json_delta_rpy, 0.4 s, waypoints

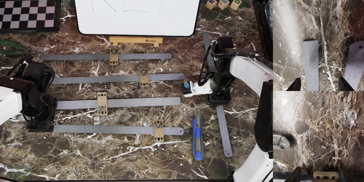R 312 -287 19, -6 -1 -100, 100 1 -6, 53. L 226 239 48, -2 -4 -100, 100 -4 -1, 55. Camera 3 -14 839, 38 -2 -93, -1 -100 2

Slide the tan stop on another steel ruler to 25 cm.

{"right": {"position": {"x": 16.6, "y": 0.7, "z": 15.2}, "rotation": {"roll": 0.6, "pitch": -5.5, "yaw": 0.0}, "grip": 0.58}, "left": {"position": {"x": 0.2, "y": -0.1, "z": 0.1}}}
